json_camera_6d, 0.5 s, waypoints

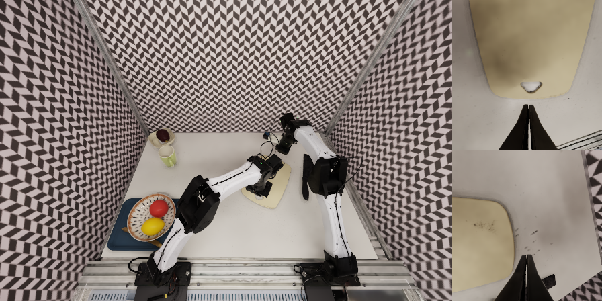R 296 -2 936, -3 41 91, 49 -79 37, 0. L 147 190 779, 13 54 83, 87 34 -36, 0. Camera 794, -1 -63 -78
{"right": {"position": [0.296, -0.002, 0.936], "rotation": [-0.873, -0.454, 0.178, 0.487, -0.790, 0.373], "gripper": 0.000}, "left": {"position": [0.147, 0.190, 0.779], "rotation": [0.476, -0.771, 0.424, 0.870, 0.342, -0.356], "gripper": 0.000}}

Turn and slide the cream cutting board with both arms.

{"right": {"position": [0.297, -0.004, 0.934], "rotation": [-0.869, -0.461, 0.176, 0.493, -0.788, 0.368], "gripper": 0.000}, "left": {"position": [0.147, 0.192, 0.778], "rotation": [0.475, -0.764, 0.436, 0.871, 0.336, -0.358], "gripper": 0.000}}
